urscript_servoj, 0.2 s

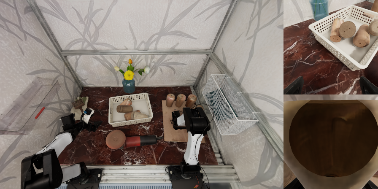R joints -1 120 44 0 83 74, 289 -478 44, 2 -99 -13, -100 -2 1, 82. L joints 16 75 31 1 45 33, 329 274 127, 69 -55 -48, -62 -79 1, 95. Camera -91 -45 878, 64 -1 -76, -4 -100 -1
servoj([-0.0242, 2.0877, 0.7676, 0.0058, 1.4424, 1.2958]) # right
rq_move(33) # right
servoj([0.2859, 1.3056, 0.5327, 0.0169, 0.7866, 0.5741]) # left
rq_move(0) # left

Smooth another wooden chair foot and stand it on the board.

servoj([-0.0079, 2.0679, 0.7727, -0.0391, 1.4824, 1.3239]) # right
rq_move(29) # right
